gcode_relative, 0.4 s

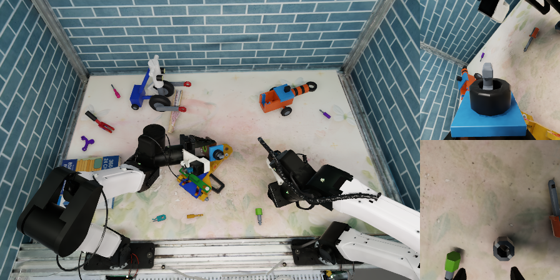R 160 -166 77, 28 18 -94, 33 -94 -8, 40. L 273 28 148, 24 -94 -23, -61 3 -79, 48. Camera -100 31 833, 51 0 -86, -2 -100 -1

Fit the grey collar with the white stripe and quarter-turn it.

T1 G91 G1 X-1.4 Y-7.8 Z-6.2 A-1.4 B-2.5 C0.6 S38.9
T2 G91 G1 X0.0 Y0.0 Z0.0 A0.0 B0.0 C0.0 S33.9
